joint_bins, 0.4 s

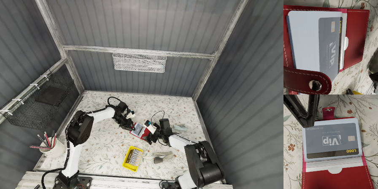R joints 17 89 37 4 -31 -31, 313 -115 55, 38 66 -65, 87 -50 0, 93. L joints -27 125 90 -44 44 -11, 338 -1 46, -21 -67 -71, -28 -66 70, 33. Camera -78 -69 843, 70 1 -71, 5 -100 3

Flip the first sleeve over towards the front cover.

128 128 128 128 128 128 248 128 128 128 128 128 128 92
